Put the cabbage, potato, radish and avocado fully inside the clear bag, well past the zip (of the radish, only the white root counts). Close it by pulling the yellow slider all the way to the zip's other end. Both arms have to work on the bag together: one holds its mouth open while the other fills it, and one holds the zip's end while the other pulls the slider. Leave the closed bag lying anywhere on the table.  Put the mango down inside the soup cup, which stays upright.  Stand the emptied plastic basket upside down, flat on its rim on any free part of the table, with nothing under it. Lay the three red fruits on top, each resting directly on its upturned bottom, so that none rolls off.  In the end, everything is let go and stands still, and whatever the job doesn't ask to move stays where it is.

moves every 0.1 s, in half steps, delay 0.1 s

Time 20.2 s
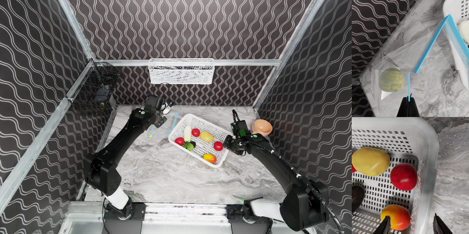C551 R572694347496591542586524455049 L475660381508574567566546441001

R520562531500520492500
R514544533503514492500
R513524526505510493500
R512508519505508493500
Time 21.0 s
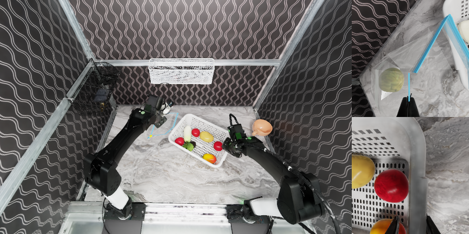C551 R573701350500590543583524450016 L475660381508574567566546441001

R510506505500504494484
R510506505499504493485
R508506503499502493485
R510506502497504494490
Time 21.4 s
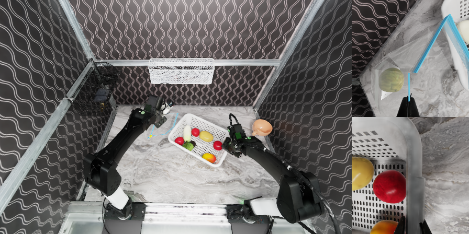C551 R573701351500590544583524449016 L475660381508574567566546441001

R511506498497504494490
R510506496497502494490
R509506495497502494490
R509506495497502494490
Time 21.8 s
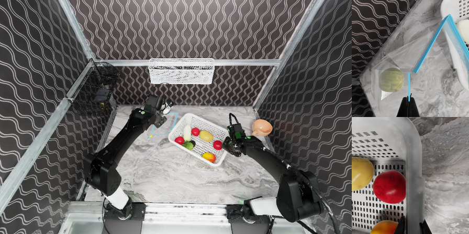C551 R573701351501590544582524449016 L475660381508574567566546441001

R509506495497502494490
R510506496497502494490
R509506495497502494490
R509506495497502494490
R509506495497502494490
R510506496497502494490
R510506493497502494490
R509506495497502494490
R529506520497494494490
R549504542497486494490
R566504567497476494490
R573504574497468497490
R566504575494460500490
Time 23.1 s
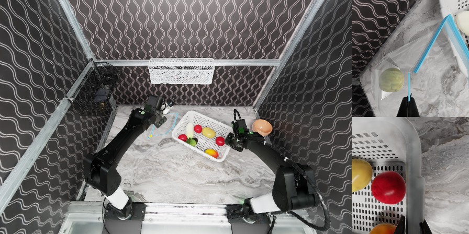C551 R581701360502589545584523451016 L475660381508574567566546441001

R559504574494454503490
R500500500500500500490
R500500500500500500490
R475502458499508501490
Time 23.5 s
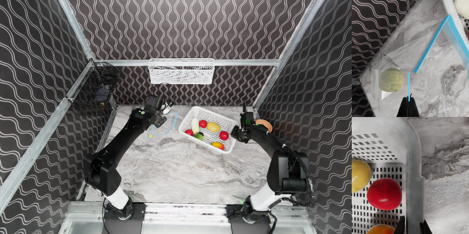C551 R590701369507588548583521449017 L475660381508574567566546441001

R477502472493496504490
R481502479493492504490
R483502481494492505490
R483502481494492505490
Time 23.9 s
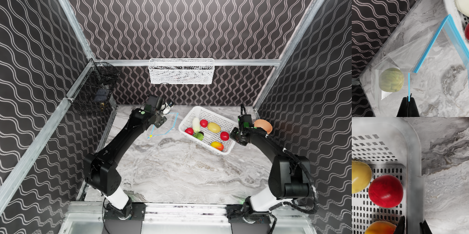C551 R590701368508588548583521448016 L475660381508574567566546441001

R494502497493484504490
R506500513493476504490
R518500529493468504490
R521500541494460505490
R522500542494458505490
R519500542494456505490
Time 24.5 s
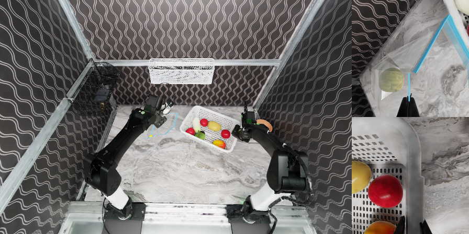C551 R594701374504588548587520455016 L475660381508574567566546441001

R516500542494456505490
R515502540494456505490
R511502539494454505490
R511502539494454505490
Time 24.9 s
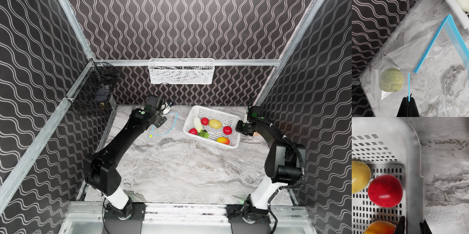C551 R600701384497588547593520469016 L475660381508574567566546441001

R500502521494462505490
R496502517494464505490
R497502511494466505490
R499500514494466505490
